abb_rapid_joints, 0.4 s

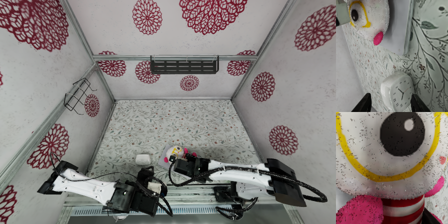R joints 73 85 51 -44 27 2, 156 -55 71, 51 6 -86, 80 -38 45, 59. L joints -104 50 36 -68 -47 11, 88 150 127, 69 -27 -68, -63 25 -74, 50. Camera -57 60 798, 64 -1 -77, -1 -100 0
T_ROB_R: MoveAbsJ [72.8,85.2,50.6,-44.0,27.0,1.8], vmax, fine, tool0;
T_ROB_R: g_MoveTo 59.5;
T_ROB_L: MoveAbsJ [-103.6,49.8,35.5,-67.5,-46.9,11.0], vmax, fine, tool0;
T_ROB_L: g_MoveTo 49.7;

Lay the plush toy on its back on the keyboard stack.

T_ROB_R: MoveAbsJ [72.7,85.6,50.6,-45.2,26.0,1.8], vmax, fine, tool0;
T_ROB_R: g_MoveTo 93.0;
T_ROB_L: g_MoveTo 50.2;
